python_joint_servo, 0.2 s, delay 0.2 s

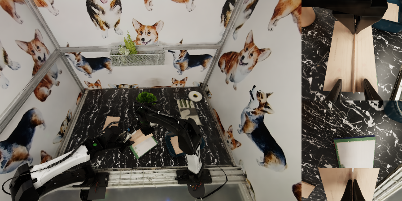R joints 49 110 98 -77 2 110, 237 -26 127, 1 -2 -100, -86 -51 0, 2. L joints -50 57 35 -21 6 6, 184 68 129, 38 -60 -70, -84 -54 0, 36. Camera -128 -49 884, 64 -1 -77, -3 -100 -1
right.servo_j([0.854, 1.926, 1.711, -1.350, 0.033, 1.927])
right.gripper.move(0.002)
left.servo_j([-0.865, 1.001, 0.603, -0.375, 0.102, 0.096])
left.gripper.move(0.036)

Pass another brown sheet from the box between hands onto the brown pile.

right.servo_j([0.861, 1.921, 1.705, -1.357, 0.028, 1.937])
right.gripper.move(0.000)
left.servo_j([-0.878, 1.003, 0.595, -0.352, 0.121, 0.110])
